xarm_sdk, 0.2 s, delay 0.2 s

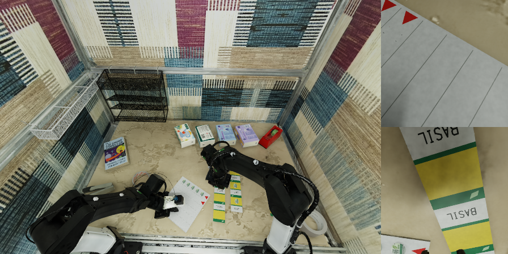R 260 -107 55, -2 0 -100, -38 -92 1, 23. L 159 82 16, 0 -66 -75, -100 0 -1, 0. Camera -102 -1 834, 69 3 -72, 3 -100 -1
right.set_servo_cartesian([260.1, -107.2, 55.2, 179.5, 0.8, -22.6])
right.set_gripper_position(208)
left.set_servo_cartesian([159.1, 82.5, 15.8, -179.5, -41.2, -90.3])
left.set_gripper_position(0)

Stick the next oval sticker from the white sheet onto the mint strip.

right.set_servo_cartesian([245.9, -51.9, 53.6, 179.4, 0.2, -34.0])
right.set_gripper_position(212)
left.set_servo_cartesian([156.2, 87.6, 10.2, -180.9, -39.6, -88.9])
